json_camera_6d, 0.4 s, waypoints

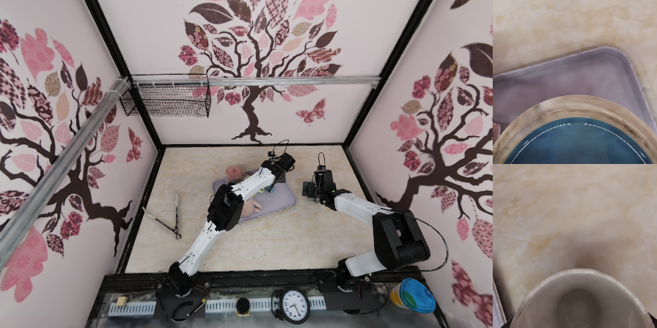R 331 116 949, 11 -4 99, 99 10 -11, 92. L 115 60 1002, -5 6 100, 100 -3 5, 86. Camera 877, 0 -64 -76
{"right": {"position": [0.331, 0.116, 0.949], "rotation": [0.093, -0.995, -0.049, 0.989, 0.098, -0.109], "gripper": 0.092}, "left": {"position": [0.115, 0.060, 1.002], "rotation": [-0.030, -0.998, 0.055, 0.998, -0.028, 0.053], "gripper": 0.086}}

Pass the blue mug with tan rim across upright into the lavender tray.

{"right": {"position": [0.321, 0.107, 0.892], "rotation": [0.092, -0.995, -0.039, 0.990, 0.096, -0.101], "gripper": 0.094}, "left": {"position": [0.130, 0.019, 0.978], "rotation": [-0.221, -0.975, -0.031, 0.974, -0.219, -0.054], "gripper": 0.066}}
